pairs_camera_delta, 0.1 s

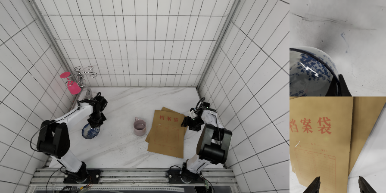R 289 210 893, -32 46 83, 92 36 15, 60. L -316 200 880, -14 63 76, 78 -40 48, 5. Camera 899, 0 -64 -77

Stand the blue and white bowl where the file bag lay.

R: position x=+0 y=+0 z=+0 rotation rx=-0.1 ry=+0.0 rz=+0.0 grip=+1 | L: position x=+28 y=+5 z=+3 rotation rx=-2.9 ry=-5.1 rz=-4.2 grip=-5
